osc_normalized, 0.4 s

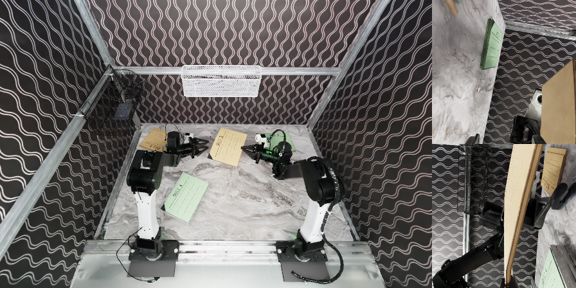R 412 -82 183, 34 94 2, 4 0 -100, 3. L 479 106 125, 39 -90 -18, 21 -11 97, 38. Camera -118 53 879, 63 0 -78, 0 -100 0

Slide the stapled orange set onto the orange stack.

[0.001, -0.003, 0.000, 0.004, 0.008, 0.000, 1.00, -0.010, -0.016, 0.104, -0.019, -0.077, -0.033, 0.19]
